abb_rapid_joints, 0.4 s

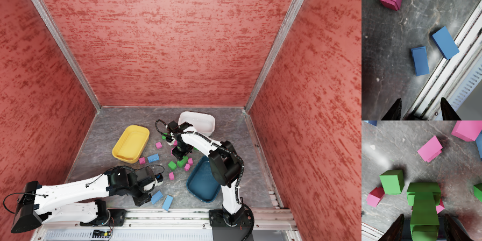R joints 38 113 90 -68 0 -11, 291 -76 89, -1 -1 -100, 76 -65 0, 54. L joints -67 67 47 -57 3 -9, 80 94 111, 4 -23 -97, -85 -52 9, 51. Camera -114 -64 906, 63 0 -78, 0 -100 0
T_ROB_R: MoveAbsJ [38.1,113.2,90.4,-67.5,-0.5,-11.0], vmax, fine, tool0;
T_ROB_R: g_MoveTo 53.7;
T_ROB_L: MoveAbsJ [-66.6,67.2,47.4,-56.5,3.2,-9.2], vmax, fine, tool0;
T_ROB_L: g_MoveTo 50.8;

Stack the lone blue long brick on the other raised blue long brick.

T_ROB_R: MoveAbsJ [37.8,112.1,91.3,-69.2,-0.7,-11.8], vmax, fine, tool0;
T_ROB_R: g_MoveTo 55.7;
T_ROB_L: g_MoveTo 51.3;
